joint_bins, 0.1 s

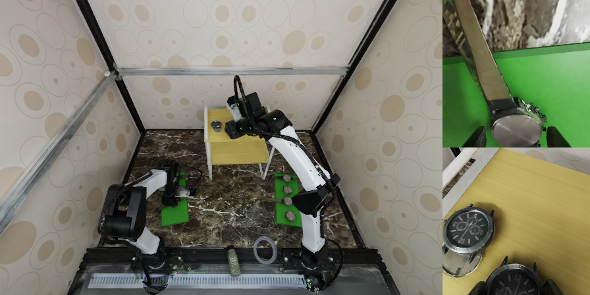R joints 39 117 140 -64 4 5, 423 7 351, 62 40 -67, 52 -85 -3, 47. L joints -6 90 48 -48 0 80, 245 279 29, -1 0 -100, -100 -8 1, 50. Camera -119 53 876, 64 0 -77, 0 -100 1

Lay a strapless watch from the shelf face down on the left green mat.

128 128 128 128 128 128 112 128 128 128 128 128 128 135
